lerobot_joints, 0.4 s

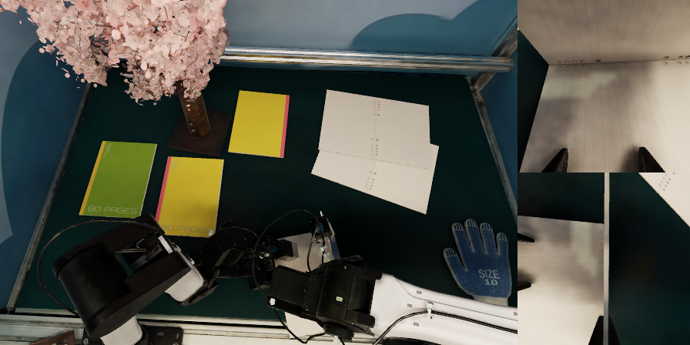R joints 75 88 65 -72 32 59, 148 -97 119, 50 -21 -84, 22 -91 35, 2. L joints -47 107 19 58 30 15, 179 -10 16, 15 -89 -44, -99 -16 0, 55. Camera 5 54 781, 46 2 -89, 5 -100 1
{"right_j1.pos": 74.7, "right_j2.pos": 88.2, "right_j3.pos": 64.8, "right_j4.pos": -71.9, "right_j5.pos": 32.3, "right_j6.pos": 58.7, "right_grip.pos": 2, "left_j1.pos": -46.9, "left_j2.pos": 106.6, "left_j3.pos": 18.9, "left_j4.pos": 58.1, "left_j5.pos": 29.8, "left_j6.pos": 15.0, "left_grip.pos": 59}

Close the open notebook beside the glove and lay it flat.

{"right_j1.pos": 74.8, "right_j2.pos": 88.3, "right_j3.pos": 65.3, "right_j4.pos": -71.5, "right_j5.pos": 34.9, "right_j6.pos": 58.8, "right_grip.pos": 0, "left_j1.pos": -46.6, "left_j2.pos": 104.9, "left_j3.pos": 18.2, "left_j4.pos": 56.7, "left_j5.pos": 31.1, "left_j6.pos": 15.4, "left_grip.pos": 60}
